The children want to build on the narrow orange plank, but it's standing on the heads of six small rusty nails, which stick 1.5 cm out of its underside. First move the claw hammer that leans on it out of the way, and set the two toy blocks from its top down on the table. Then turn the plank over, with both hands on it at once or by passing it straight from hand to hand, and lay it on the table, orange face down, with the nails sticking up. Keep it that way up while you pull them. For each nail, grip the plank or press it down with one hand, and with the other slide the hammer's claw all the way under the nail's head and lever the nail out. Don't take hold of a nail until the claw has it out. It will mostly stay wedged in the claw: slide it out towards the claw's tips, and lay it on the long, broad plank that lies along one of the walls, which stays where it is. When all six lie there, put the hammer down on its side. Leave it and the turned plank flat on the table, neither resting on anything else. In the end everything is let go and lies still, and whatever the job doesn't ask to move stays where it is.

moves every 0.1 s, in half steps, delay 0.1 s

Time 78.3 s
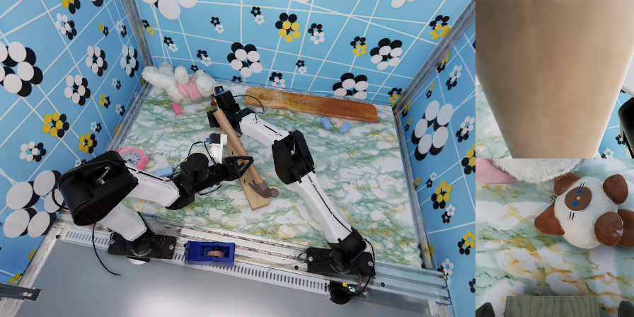C558 R493708437472565571593500537089 L520674359585511552538419455035

R493506504 L494534496500498500490
R494516501 L491540495
R496522500 L489542492
R495520498 L488536493
R496514497 L488530493
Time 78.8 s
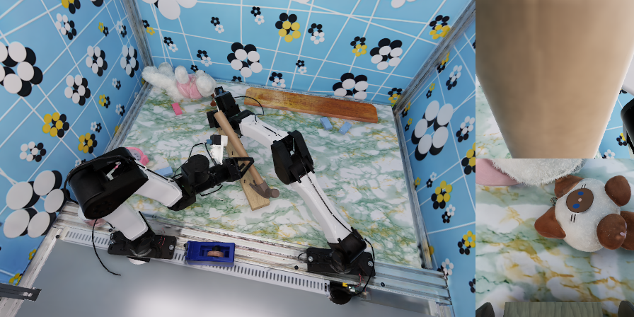C558 R492709438471563572593501536089 L520676359585510552537419455035

R495508498 L489526492
R495502498 L489526492
R495502498 L489530492
R495502498 L489534492496500506490
R495502498 L489532492496500506490
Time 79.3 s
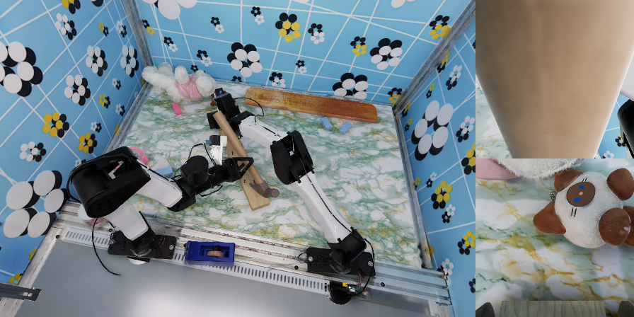C558 R493711438471563572593501536089 L520676359585509552537419454035

L493520495
L497504499
R499494503 L501494502
R499494503 L501492502
R499494503 L501496502
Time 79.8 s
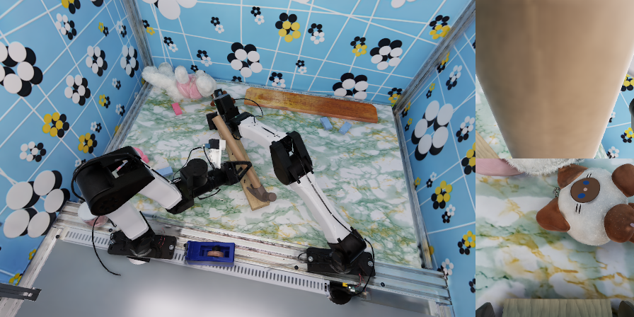C558 R492712437472563572593500537089 L519680358584512552539419456035

R499494503
R499494503
R501496502500500500463 L498506505
R500496500500500500463 L495512509
R502498499500500500479 L495512509
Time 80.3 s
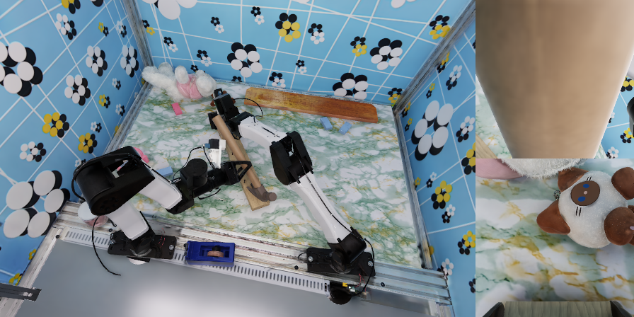C558 R492711438471563572593501537069 L519680358584511552538419456035

R502498499498500501488 L492510511
R502498499500500500488 L491506509
R502498499500500500488 L492504506
L492504506
L492504506
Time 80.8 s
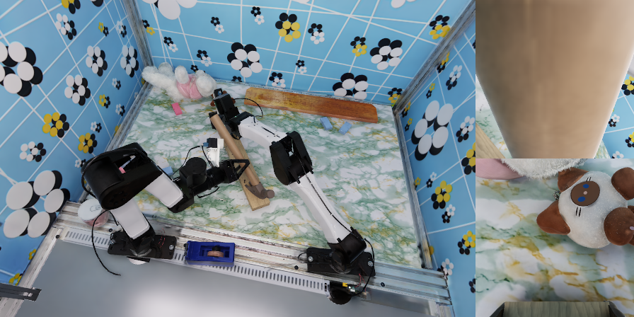C558 R492711438471563572593500536065 L517682361583512554539419456035

L489502505
L492502502
L496504497
L501504493
L501504493
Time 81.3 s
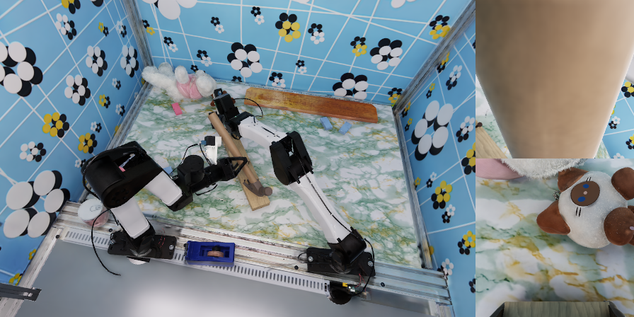C558 R492711438471563572593500536065 L516682363583511554539419456035

L501504493
L499504494
L500504496
L498504496
hold
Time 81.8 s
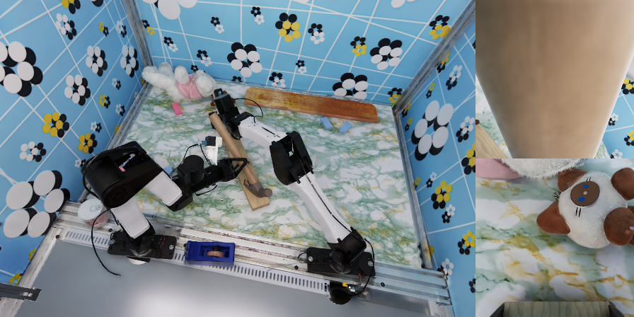C558 R492711438471563572593501536065 L516682362584511552538419455035

hold
hold
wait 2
L503506496
L504514494502504499490
L499518498
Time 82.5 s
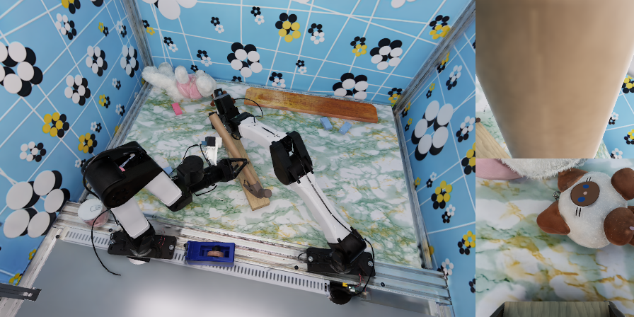C558 R492711438471563572593501536065 L516682362585511552538419455035

L494520501498504501490
L486528507495504507490
L479534512492502511490
L478530518492502511490
L478526520491502509490
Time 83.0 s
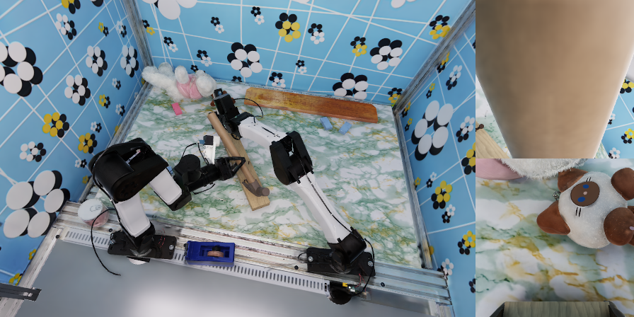C558 R492711438471563572593501536065 L514682364586508551535419453035

L478526522491500509490
L479524526492498511490
L483518524493498508490
L487510524493496508490
L481524529495490518490
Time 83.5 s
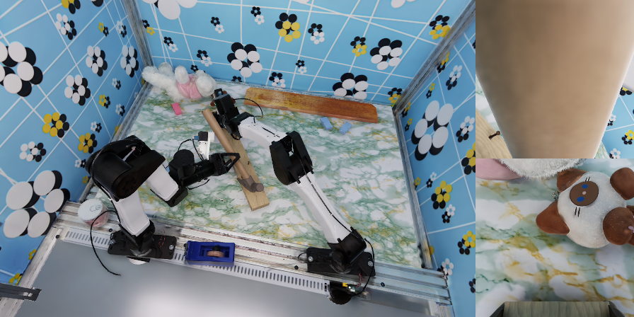C558 R492711438472563573593501536065 L510682368586508550535419454035

L476538537497480526490
L484528526508480534490
L492520515518480540490
L496514506527478545490
L499512503529478546490
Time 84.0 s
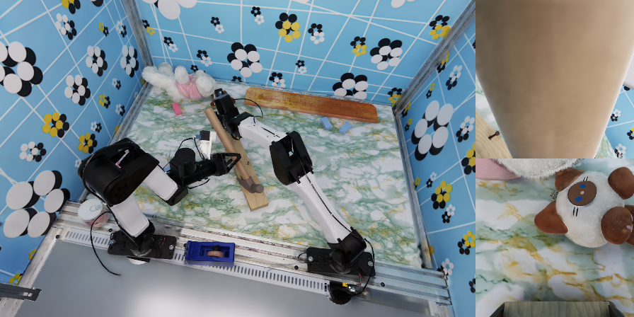C558 R492711438472563573594501535065 L511681367586511550539423450035

L499508503531478545490
L500506500533480544490
L502504499533480544490
L505502497534480546490
L507502496534482546490
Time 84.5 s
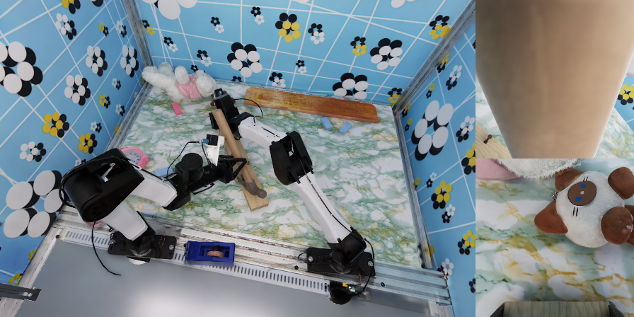C558 R492711438472563573594501535065 L515678361583514555551440438035

L507500496536482545490
L510500497536482545490
L512500496536482545490
L512498496537482547490
L511498495538484546490
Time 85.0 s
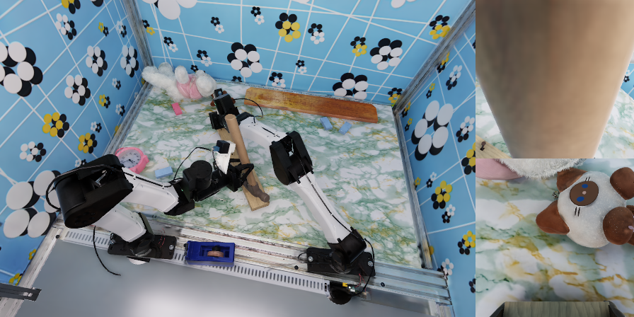C558 R492711438472563573593501536065 L520675355580515559559461430035

L511498495537484544490
L510498493534484541490
L511500495534484541490
L511502495534484541490
L512502496533484539490
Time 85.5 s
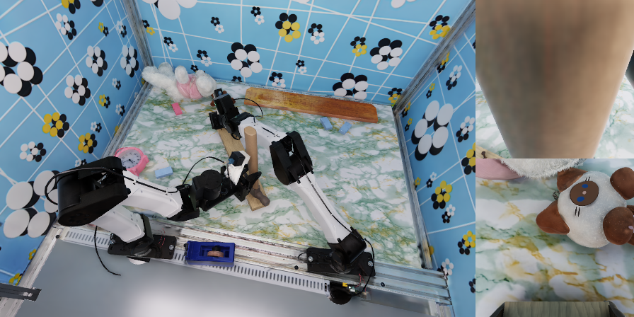C558 R492711438472563573593501536065 L525674349577516562564488424035

L518502491530486539490
L529496481524492530490
L533492477519498524490
L524466486512498516490
L513444496508496512490
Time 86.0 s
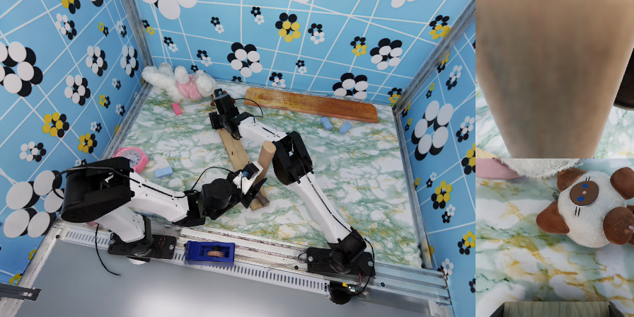C558 R492711437472563572593501536065 L529674345574517565564511424035

R500500500500502500521 L504416507507494510490
R500500500500500500521 L498392510510494506490
R499498503500502500516 L497402508509496505490
R498480510504502504500 L498432510519500511490
R496468511506502504500 L497468513527504522490
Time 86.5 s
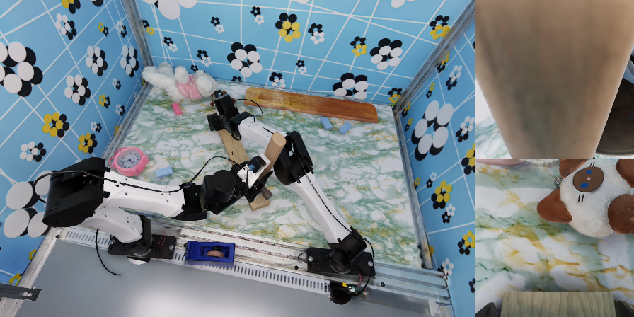C558 R492713436472566570593500537084 L531660344575515565563516424035

R496440511507502505500 L500488513536510531490
R494412510507502505500 L501488515542512531490
R493412512508502507500 L502486508533510522490
R501390511509504509500 L504484504531512518490
R512382505509504509500 L505484502531514518490
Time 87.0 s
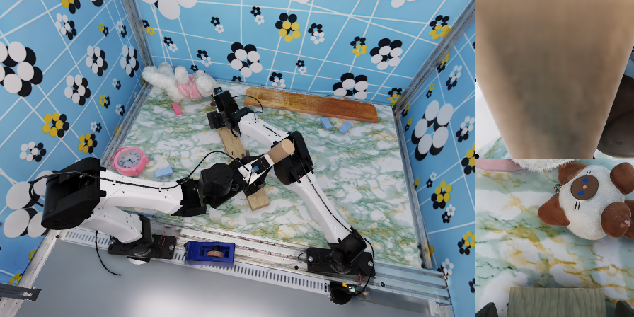C558 R493708435473568568593499537085 L531658347576513563555539426035

R514392502506504508500 L504486504530512516490
R530402492502504508500 L505486506536514518490
R550424484496506506500 L505486506541516520490
R547454488496508506500 L506488504532514515490
R555458490496508506500 L508488503532514515490
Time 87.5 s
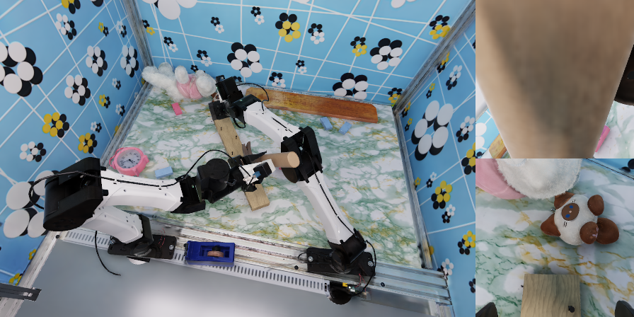C558 R497692431473569567593500538085 L531657349580511559543558431035

R557458489495508507500 L510486502532514515490
R560458481492508506500 L510486502532514515490
R566446481493510508460 L509486505533514517490
R568440480494510510460 L509484505535514516490
R568444475491510509460 L509484505535516516490
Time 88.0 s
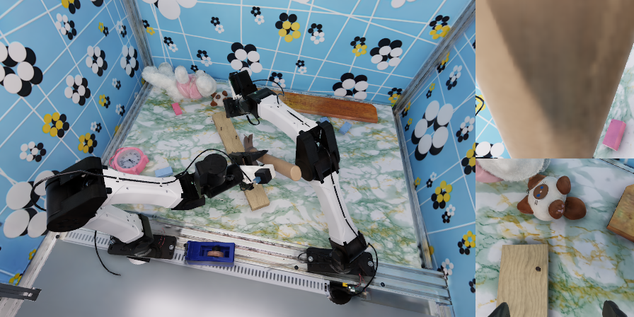C558 R510685426476575562594502535056 L531657350584510554530573439035

R570448474490510507478 L512484505535516516490
R569454473490510507487 L515482504537516515490
R570460470487510506500 L518482505536516514490
R572460469487510504500 L529488508538518513490
R572458469487510504500 L536492514537518511490
